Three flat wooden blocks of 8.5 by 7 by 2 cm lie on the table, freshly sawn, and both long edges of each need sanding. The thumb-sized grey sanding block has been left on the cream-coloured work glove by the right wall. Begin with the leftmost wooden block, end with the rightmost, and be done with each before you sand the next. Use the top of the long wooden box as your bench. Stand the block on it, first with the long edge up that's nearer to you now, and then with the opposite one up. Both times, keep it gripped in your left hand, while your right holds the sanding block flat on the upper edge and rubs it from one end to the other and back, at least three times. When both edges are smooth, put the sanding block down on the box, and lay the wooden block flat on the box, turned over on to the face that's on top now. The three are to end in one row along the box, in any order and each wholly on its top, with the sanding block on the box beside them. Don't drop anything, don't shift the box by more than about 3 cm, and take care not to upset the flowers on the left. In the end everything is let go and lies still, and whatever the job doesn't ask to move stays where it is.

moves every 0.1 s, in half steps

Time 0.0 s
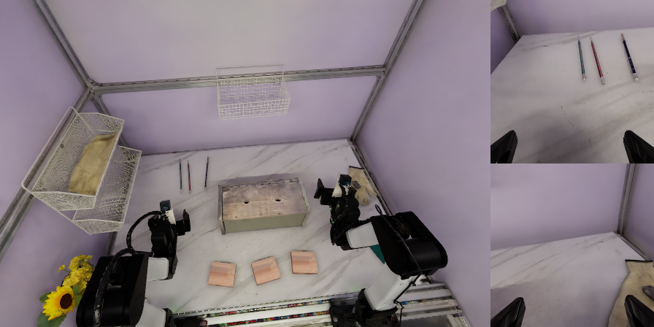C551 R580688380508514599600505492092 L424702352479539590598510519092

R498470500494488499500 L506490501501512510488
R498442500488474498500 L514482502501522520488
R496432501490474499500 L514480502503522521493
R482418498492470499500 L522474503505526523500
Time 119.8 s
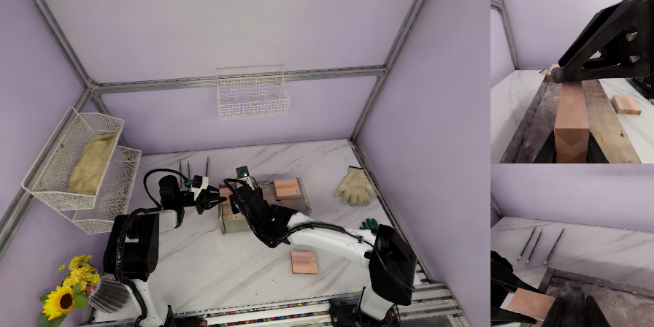C551 R490663358468541585594502534022 L479675354599502510510500400020

R535502496496502487490
R529502496496500487490
R527502495497500490490
R527502495495502489490
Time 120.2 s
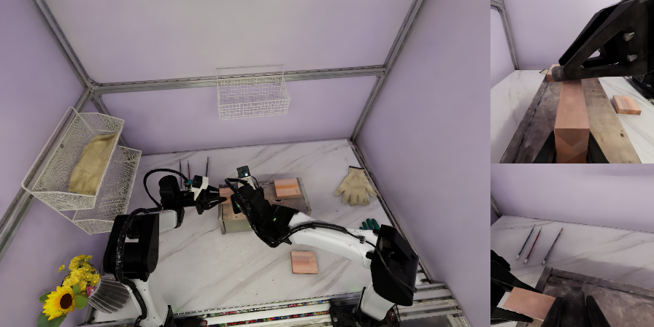C551 R491663358468542585594501535022 L479675354599502510510500400020

R527502495495502489490
R521502495497502492490
R513502494497500494490
R507502495
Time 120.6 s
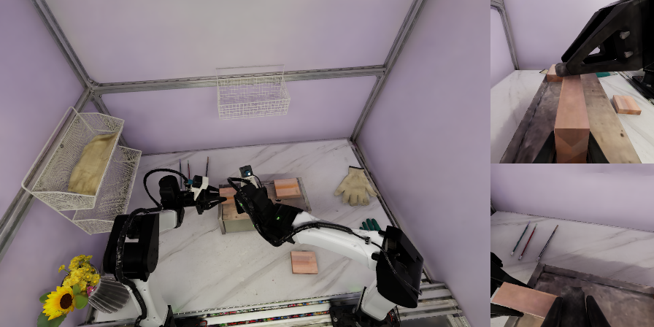C551 R494663358471544585594498534022 L479675354599502510510500400020

hold
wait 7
R488512498
R480522497
R464522495
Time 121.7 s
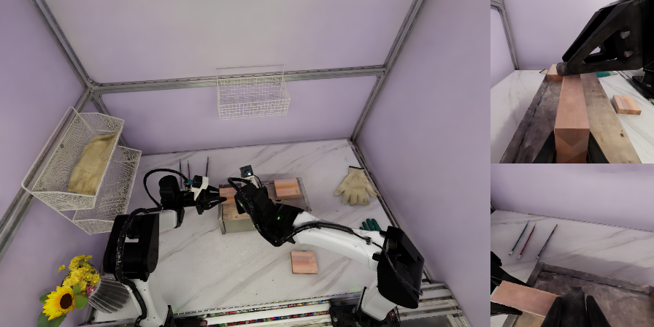C551 R494663358471544585594497534022 L479675354599502510510500400020

R450522498
R428522495
R410522495
R400522491497494506490
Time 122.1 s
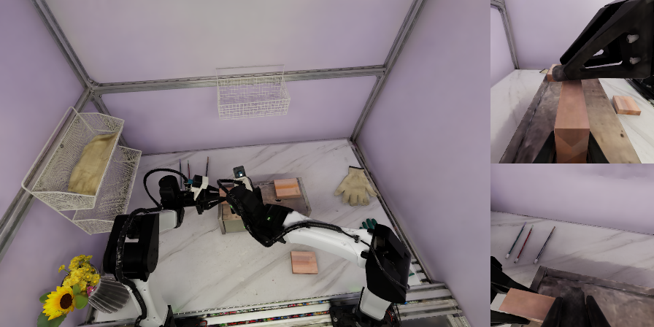C551 R489663358476543587595493529022 L479675354599502510510499401020

R397522487495492507490 L500504498
R405522486495492507490 L500504498
R411520487493490509490 L502504498
R431520487493490509490 L502504498
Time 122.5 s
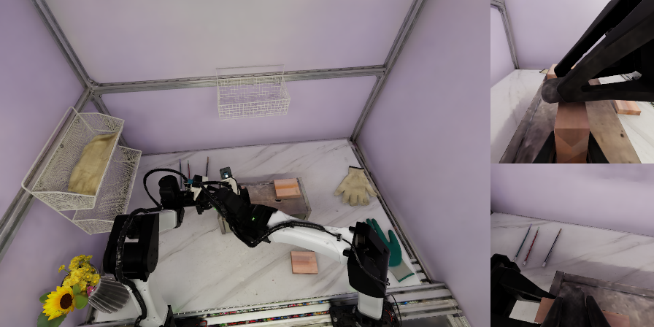C551 R481663358477542588595492529022 L479675354599502510510499401020

R445522489493490509490 L502504498
R469522492493490509490 L502504498
R483524494495490509490 L502504498
R507526495495490509490 L502504498
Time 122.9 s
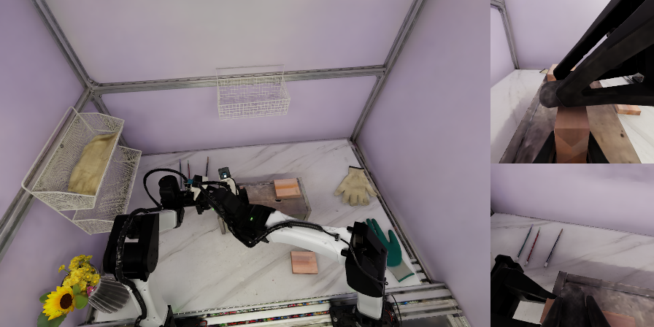C551 R480663358476542588595493529022 L479675354599502510510499401020

R527526495493490509490 L502504498
R547526496492490503490 L502504498
R564522500494494497490 L502504498
R570524507495498493490
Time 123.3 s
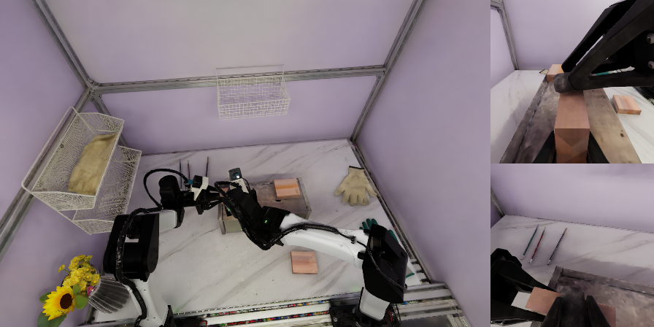C551 R487663356469542585594500534022 L480675354600502510510500400020

R569522511495500493490 L500504500
R553520513497502494490
R543520511497502494490
R521520509497504494490
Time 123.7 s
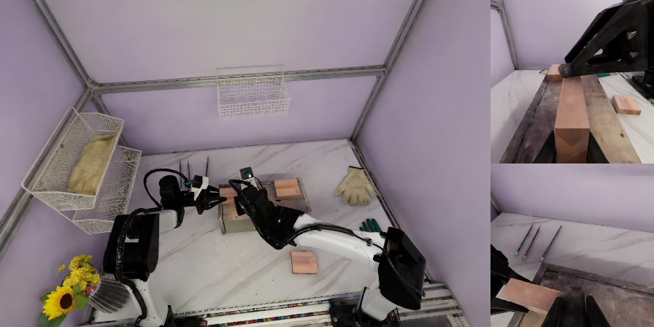C551 R493663357468542585593500536022 L480675354600502510510500400020

R505522507497504494490
R483522506497504494490
R465522504497504494490
R441522503497504494490
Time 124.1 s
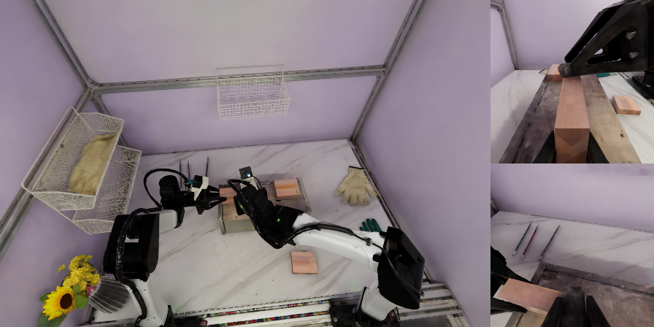C551 R493663357470543585594497534022 L480675354600502510510499400020

R421522502
R408522496
R400522491498498504490 L500504498
R407522488495494505490 L500504498
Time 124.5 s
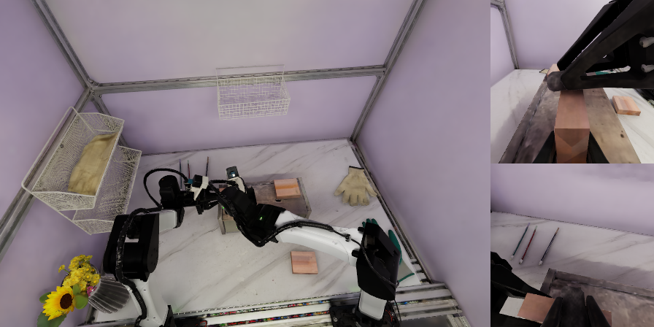C551 R484663358476543587595492529022 L479675354599502510510498401020

R413520487495494507490 L500504498
R431520487493492509490 L502504498
R445522489493492509490 L502504498
R467524492493490509490
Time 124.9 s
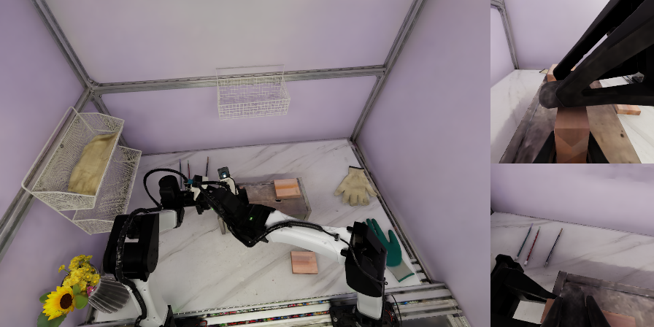C551 R480663358477543588595492529022 L479675354599502510510499400020

R481524494495490509490
R501526496495490509490
R521526497493490509490
R537526497493490505490
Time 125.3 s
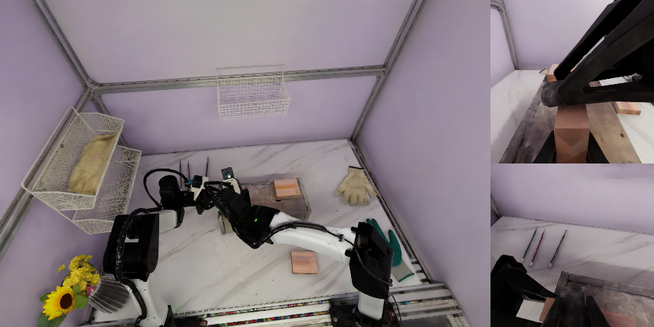C551 R481663357472541587595498532022 L479675354600502510510500400020

R547524498494494499490
R546526502495496495490
R541524507495500493490
R537522509495500493490
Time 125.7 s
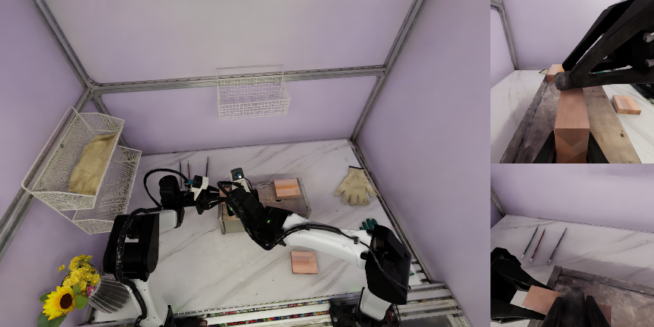C551 R487663356468542585594500535022 L480675354600502510510500400020

R537520509495502491490
R537520509497504492490
R531518508497504492490
R531510508497504492490
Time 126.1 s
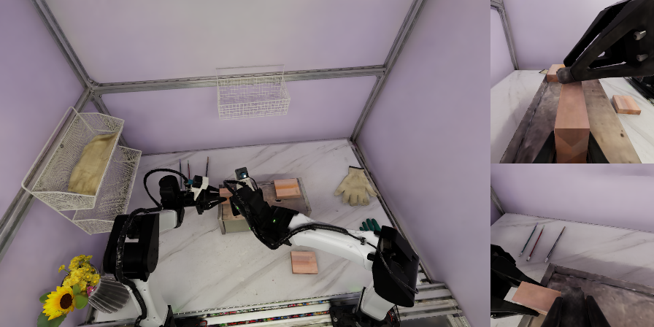C551 R490663356467542584593500536022 L480675354600502510510500400020

R533502510497506492490
R529504510497506494490
R523504509499506496490
R515504508
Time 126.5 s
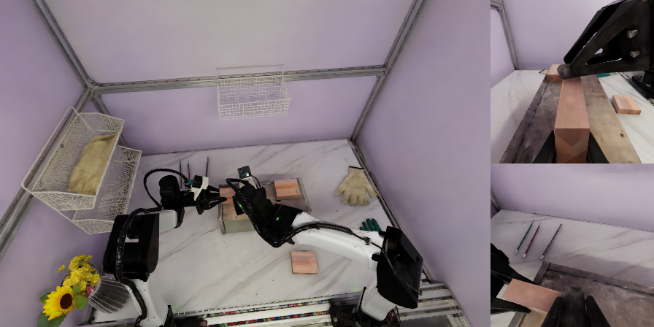C551 R492663357468544584593498536022 L480675354600502510510500400020

R511504507
R511504507
R511504507
R511504507
R511504507
R509504507
R509504505
R507502505
R507504505
R505504505
R502502502
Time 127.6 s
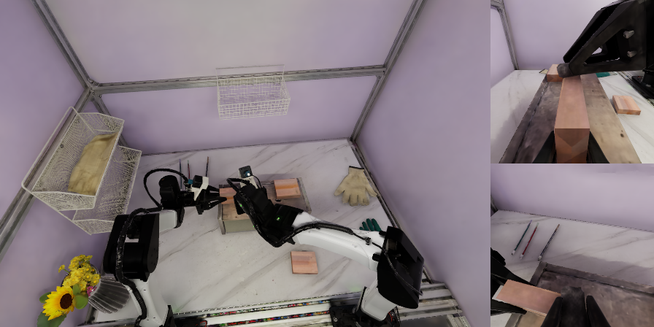C551 R494663357470544585594498534022 L480675354600502510510499400020

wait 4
R504494502
R508486503
R520472503
R532458504
R550452504 L500496500492500501490
R557446499504494502490 L500486500490502499490
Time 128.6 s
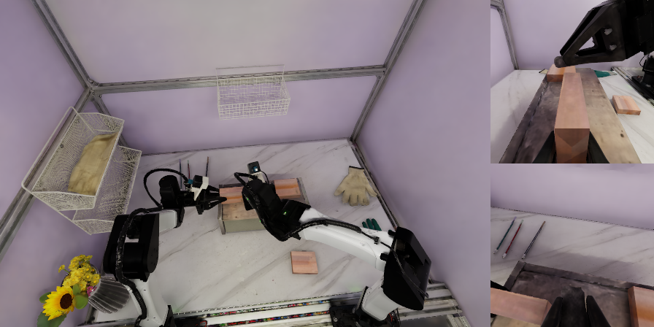C551 R504663361478548585596493528022 L480675354600502509509499400020

R524446489505488509490 L500470500482504498490
R488448482506484513490 L500454498474506497490
R458456483506480517490 L501432496468510496490
R450464482506480517490 L501410494468512496490
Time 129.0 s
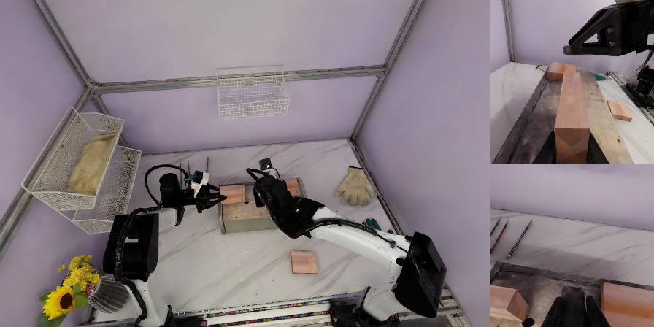C551 R511660361482548586596491525022 L480675355600503509509481402020

R450462482506480517490 L501412490436512494490
R450462482506480517490 L502416488408510492490
R454462484506482517490 L502416488388508492490
R465462492506486517490 L501414492380506491490
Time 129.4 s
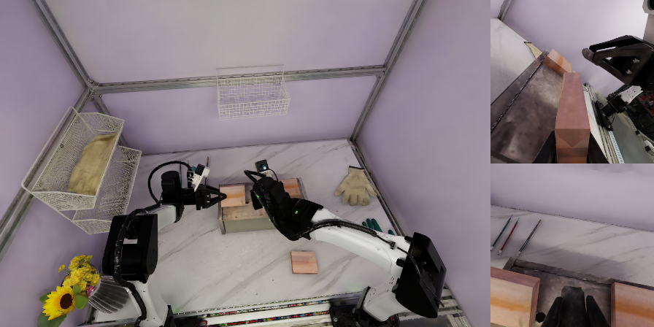C551 R507660359475548584595493531022 L480675355600503506507428431020

R478466497506492513490 L501412494376506490490
R488472502505496509490 L501408494376504490490
R494482503503500504490 L501408494374504490490
R498490504 L501406494374504490490
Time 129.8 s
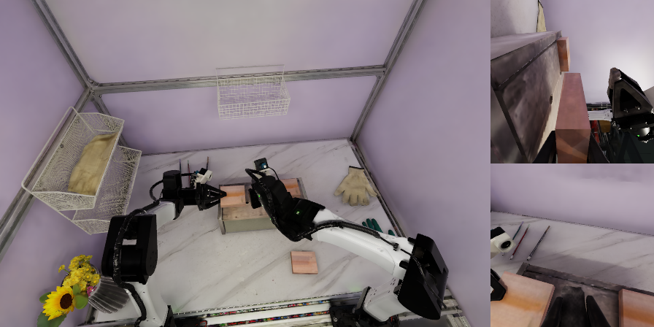C551 R505656359471545584594497534022 L480675354600503505503400503020

R500494502 L501406496374504490490
L501406496374504488490
L501406496373502488490
L501408496373502488490
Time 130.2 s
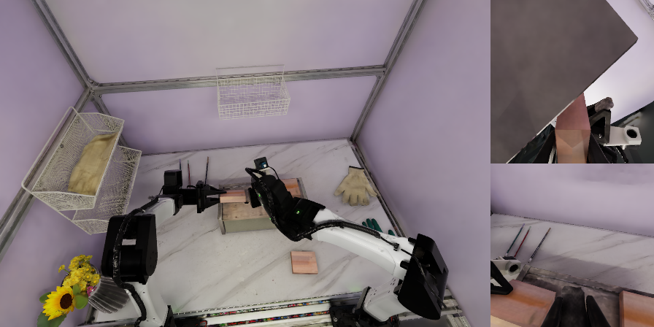C551 R504655359470544585594498534022 L480675354600504505499431573020

L500410498371502488490
R502504500 L500410498371500488490
R502504500 L500424498408500490490
R502504500 L500440498446500493490
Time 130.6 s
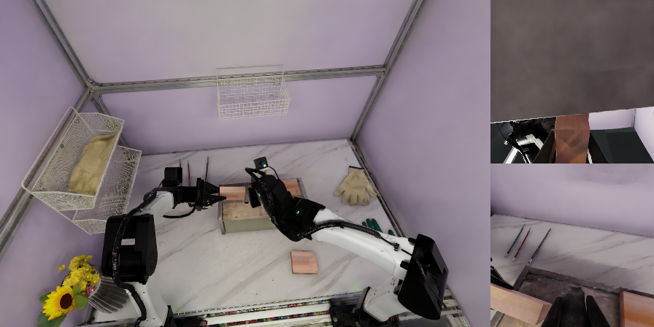C551 R504655359470544585594498534022 L479672354600504504496490599020

R496506499 L501478496470500494490
R486506496 L500500502482500498490
R471506492 L501512506
R459510491 L501516506504500499490
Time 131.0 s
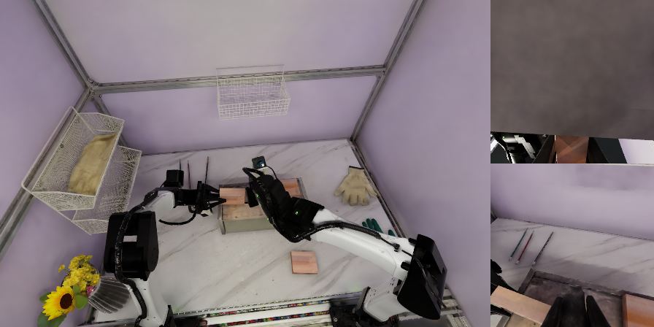C551 R501652358469542585594498535022 L479675353600502503497505600020

R468522496 L501514506508498501490
R470532496495502495490 L503512506505498505490
R476534497495502495490 L503508508503496506490
R470532494495502495490 L505508509501496508490
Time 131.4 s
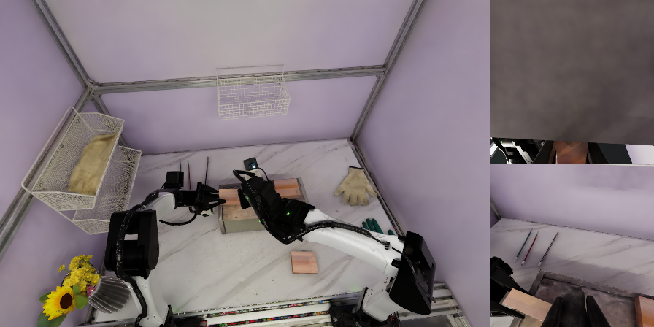C551 R496653357469542585594498535022 L479676353600499502498502600020

R476528495495502495490 L505506509501496508490
R486534500495502495490 L505506509501496508490
R498538504495502495490 L505506509501496508490
R499544504497502496490 L503506508501496508490
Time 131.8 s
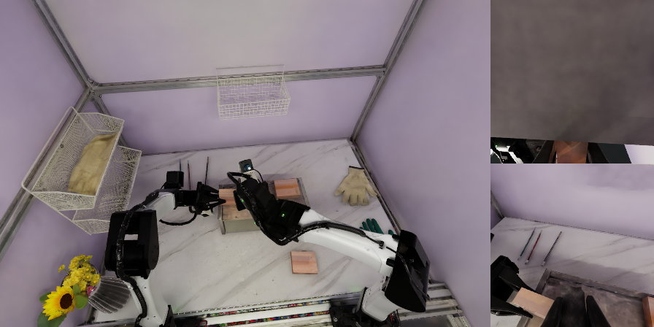C551 R494653356468542585593498536022 L479676353600499502498503600020

R499548504497502496490 L503506506503496508490
R498554504497502496490 L503506506503496508490
R498558502495502495490 L503506506503496508490
R498552502495502495490 L503506506503496508490
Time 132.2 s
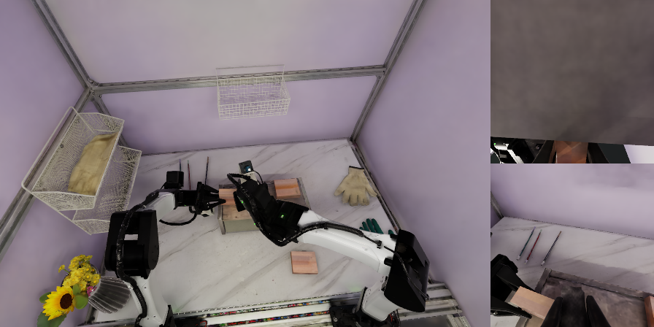C551 R493655356469542585593498535022 L479676353600499502498503600020

R498546502495502495490 L503506506503496508490
R500542502497502496490 L503506506503496508490
R500540502 L503506506503496508490
R500542502495502495490 L503506506503496508490
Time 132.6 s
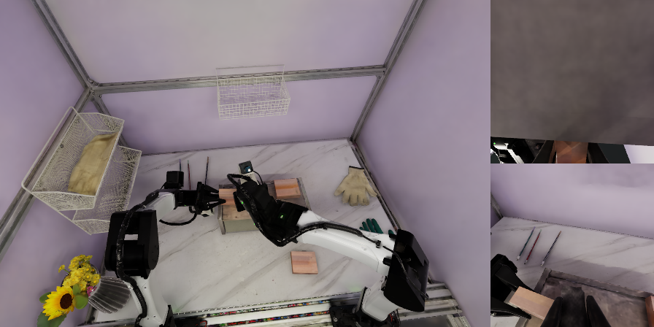C551 R493655356469542585594498535022 L479676353600499502498503600020

R500542502495502495490 L503506506503496508490
R500538500495502495490 L503506506503496508490
R500524500 L503506506503496508490
R500508500 L503506506503496508490
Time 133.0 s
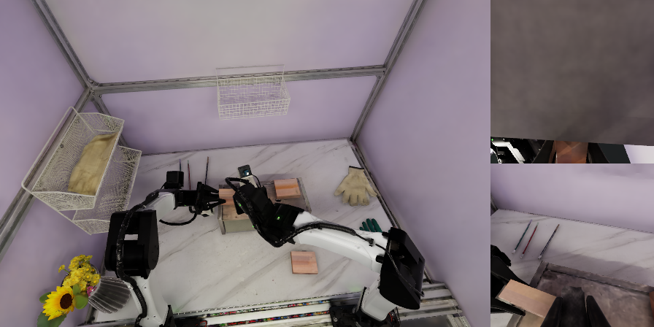C551 R493661356471545584594496535022 L479676353600499502498503600020

L503506506503496508490
L503506506503496508490
L503506506503496508490
L503506506503496508490
R498512498 L503506506503496508490
R497526496 L503506506503496508490
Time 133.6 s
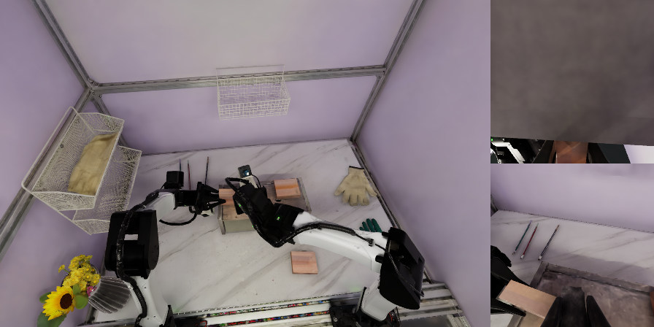C551 R493661356471545585594497534022 L479676353600499502498503600020

R493528495 L503506506503496508490
R486520496 L503506506503496508490
R470512500 L503506506503496508490
R456514500 L503506506503496508490
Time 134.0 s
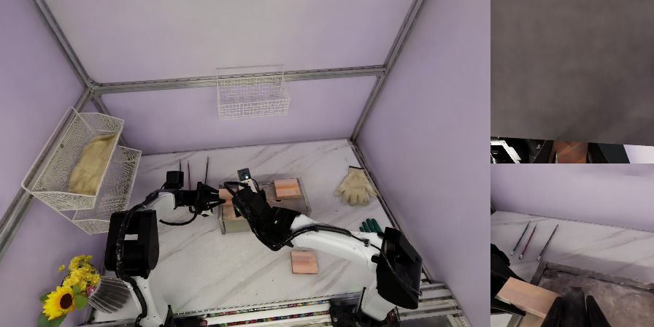C551 R492663356473543586595496532022 L479676353600499502498504600021

R437514500 L503506506503496508490
R428514497496494499490 L503506506505496509490
R424514492494492499490 L503504506505498509490
R427514491492492497490 L503504504505498507490
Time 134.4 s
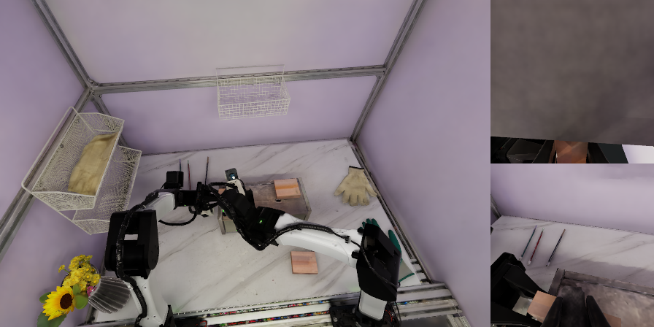C551 R482663356472541587595498532022 L479676354600500502498505600020

R440514492492492497490 L503504504505498507490
R452512494493494495490 L503504504507498507490
R474512497495496495490 L503504504507498507490
R484512498495496495490 L503504504507498507490
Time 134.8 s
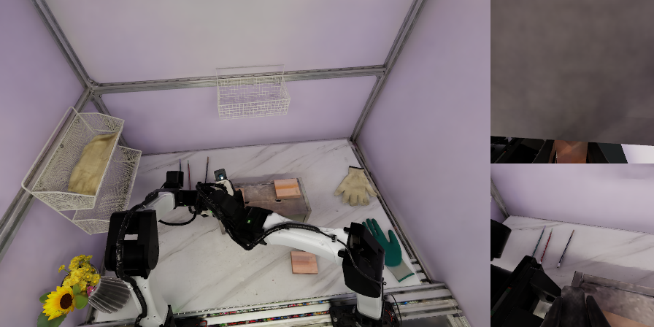C551 R475663356470541586594498534022 L479676354600500502498505600020

R508514497495496495490 L503504504507498507490
R522516499495496495490 L503504504505498507490
R545516498495496493490 L503504504505498507490
R565516494493496493490 L503504504507498507490
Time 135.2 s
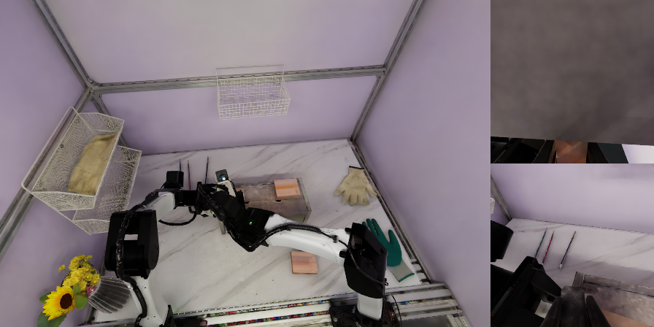C551 R476663355468540586594501534022 L479676354600500502498504600020

R587518497491498489490 L503504504505498507490
R599518500494498485490 L503504504505498507490
R594516504494500485490 L503504506503498506490
R590514505494500485490 L501504504503498506490
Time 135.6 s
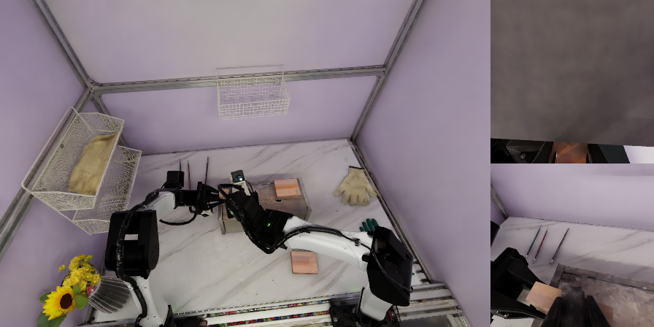C551 R487663355467540585594503535022 L479676354600501502498504600020

R572512505496500485490 L501504506503498506490
R558510503496498485490 L501504506503498504490
R532512500496498485490 L501504504503498504490
R516512500496498487490 L499504504503498504490
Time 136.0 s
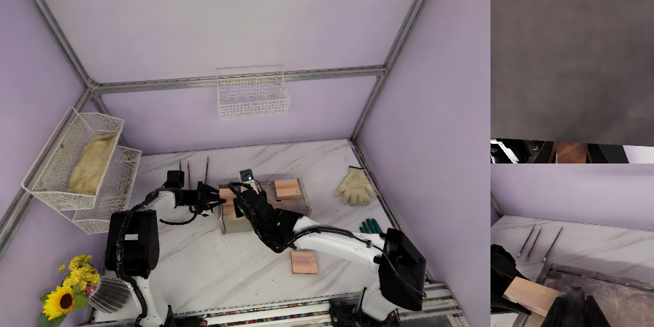C551 R493663355468541585594502534022 L479676354600501502498504600020

R492512499496498487490 L499504504503498504490
R474514499496498487490 L499504504503498504490
R452514500496498487490 L499504504503498504490
R434514500495498489490 L499504504503498504490
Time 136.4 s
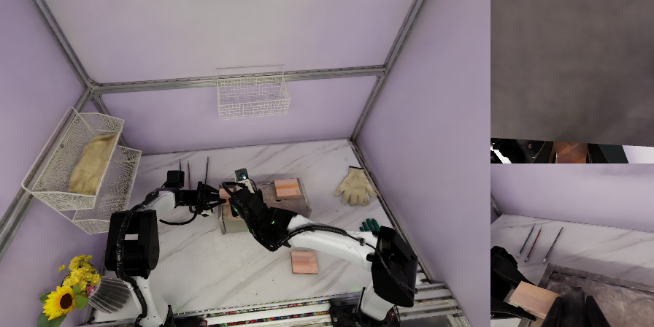C551 R488663356470541586594499534022 L479676354600501502498504600020

R426514497495498491490 L499504504503498504490
R426514495495498493490 L499504504506498503490
R440512494495498493490 L499504504
R454510496495498493490 L501504504
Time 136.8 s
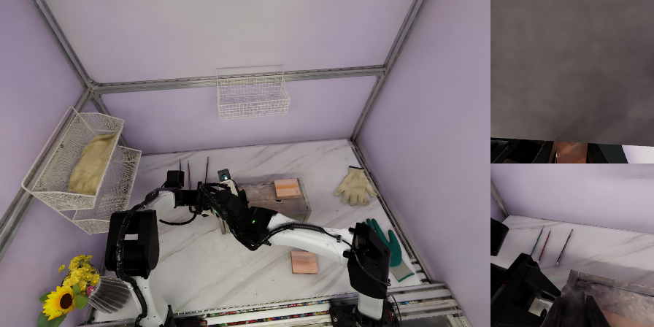C551 R477663356469541586594499534022 L479676354600502502498505600020

R474510499495498493490 L501504504506498503490
R488512498495500493490 L500504502
R510512499495498493490 L500504502506498503490
R522514499495498495490 L500504502506498503490
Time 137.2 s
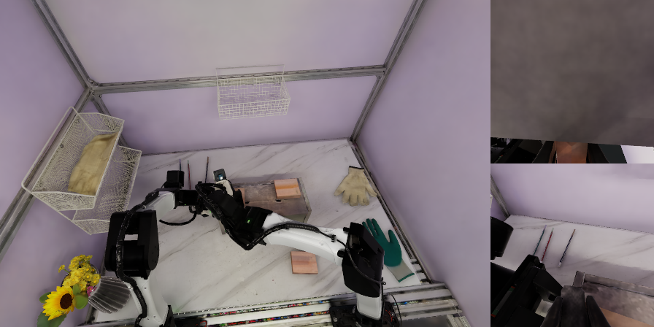C551 R474663355470542586594498534022 L479676354600502503497505600020

R542516499495498495490 L500504502506498503490
R559516495495498493490 L500504502506498503490
R575516497493498489490 L500504502
R577516500494498487490 L498504502
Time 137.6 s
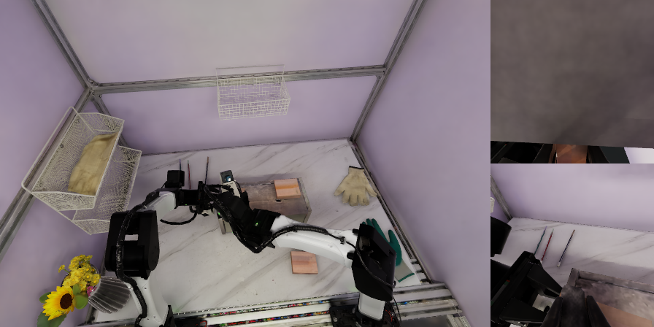C551 R480663354467540586594502535022 L480676354600502502498503600020

R570516503494500487490 L498504502
R562514504494500485490 L498504502
R556512503496500485490 L496504501
R552512505496500485490 L496504501
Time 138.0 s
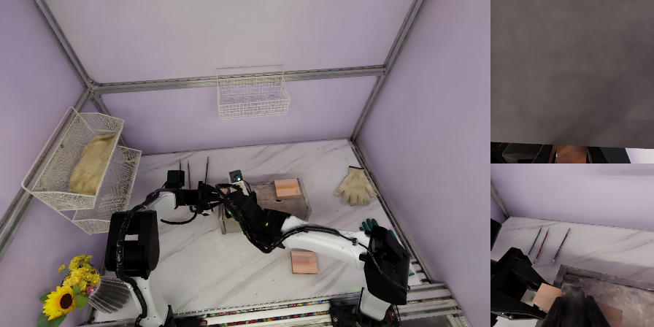C551 R485663354467540585594503535022 L480676354600502502498502600020

R550512504496500485490 L496504501
R546510504496500485490 L496504501
R544508504496500485490 L496504501
R546504502496500485490 L496504501
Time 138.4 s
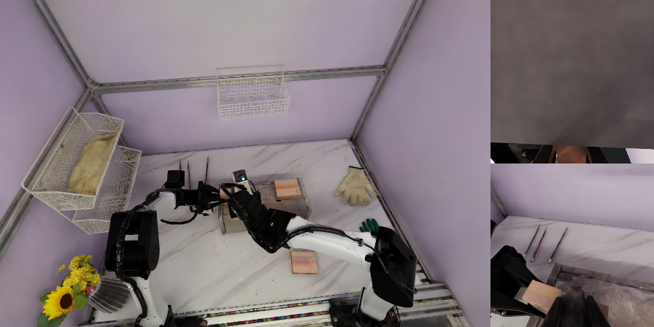C551 R488663355467541585593502535022 L480676354600502502498502600020

R542504501496500485490 L496502501
R536504501496500487490 L496504501
R530502502496500487490 L496504501
R526502499497500490490 L496504501
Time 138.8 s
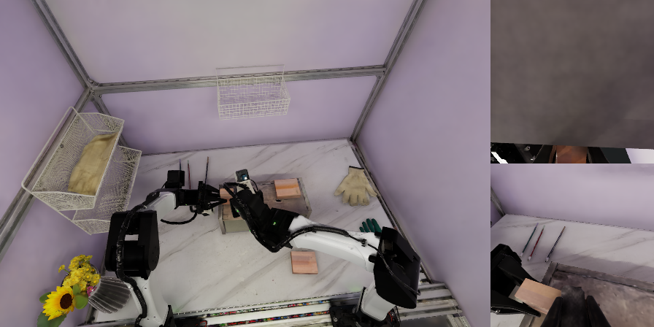C551 R490663355467542585594501535022 L480676354600502502498502600020

R526502499497500490490 L496502501
R526502499497500490490 L496502501
R522502501497500490490 L496502501
R512504500497500494490 L496504501
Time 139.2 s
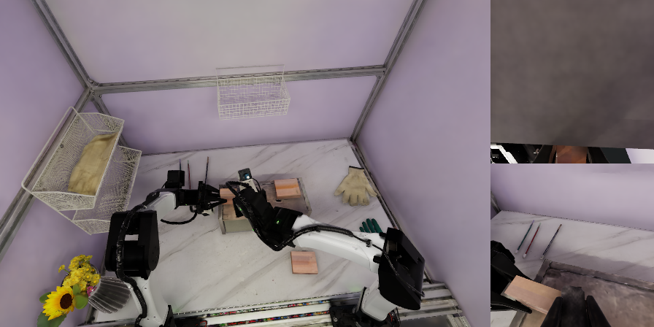C551 R493663355469543585594499535022 L480676354600502502498502600020

R504502499 L496502501
L496502501
L496504501
L496504501
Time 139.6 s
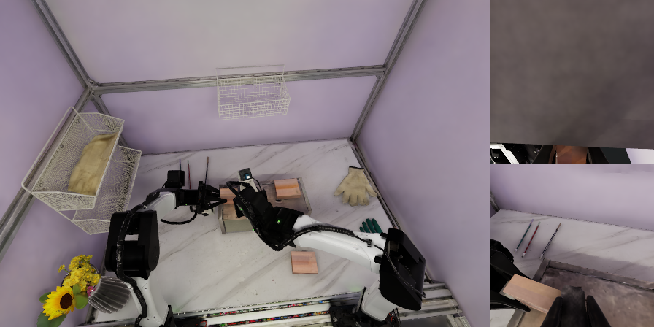C551 R493663355469544584594498535022 L480676354600502502498502600020

L496504501
L496504501
R494512499 L496502501
R488522500 L496502501
R470524500 L496502501
R454524500 L496504501
R433524502 L496502501
R415524501 L496502501
R408524496 L496504501
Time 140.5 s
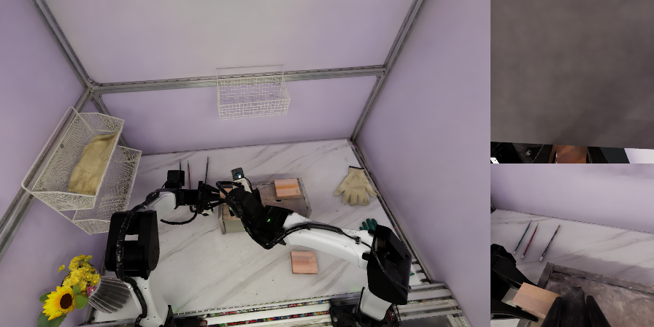C551 R487663356473544586594494532022 L480676354600502502498503600020

R406524494498496504490 L496502501
R414522493497494506490 L496502501
R422522494495494507490 L498504502
R440522492495494507490 L498502502
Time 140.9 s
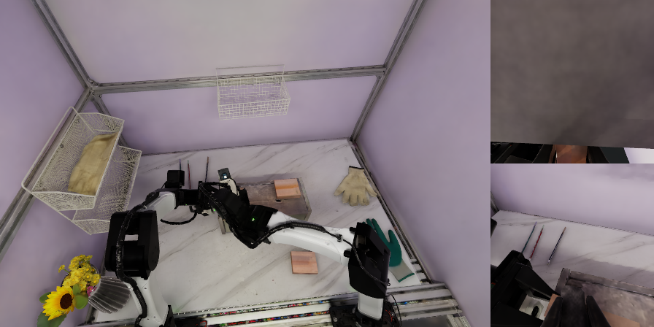C551 R479663356474544586594493532022 L480676354600502503497503600020

R454522494495494507490 L498502500
R477524493497494508490 L498502500
R493526493497494510490 L498504500
R515526494497494510490 L498502500
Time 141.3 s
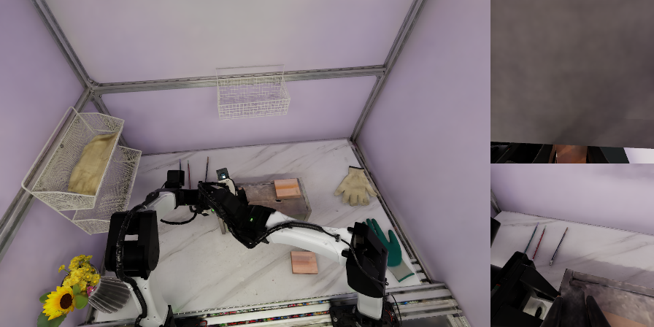C551 R479663356473543586594495533022 L480676354600502503497503600020

R535526492495494507490 L498502500
R556526491494496501490 L498502502
R571526495 L496502501
R571524499 L496502501
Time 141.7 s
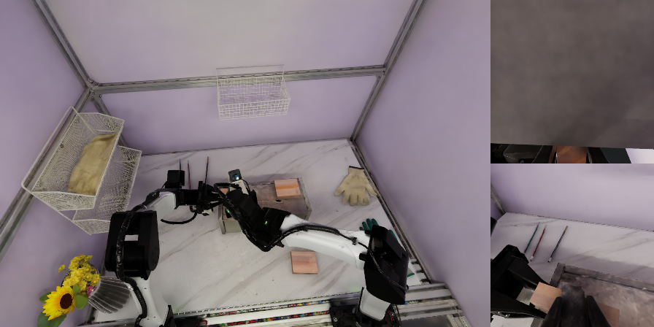C551 R487663355469543585594499535022 L480676354600503502498502600020

R568522503499500494490 L496502501
R550520504 L496502501
R538518503 L496502501
R516520504 L496502501
